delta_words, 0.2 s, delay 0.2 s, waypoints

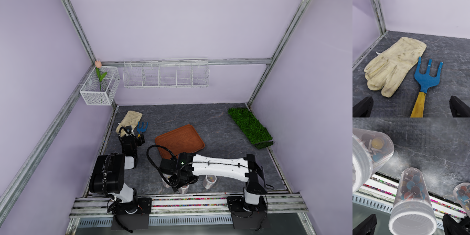R 33 774 210, 1 100 -1, 89 -1 45, 82. L -282 797 516, -22 33 92, 97 0 23, 94. Camera 894, 0 77 64, 100 0 0

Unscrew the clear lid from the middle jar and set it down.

R right 14 up 11 near 5 tipaway 0 close 39 L right 37 up 1 near 15 cw 16 tipleft 3
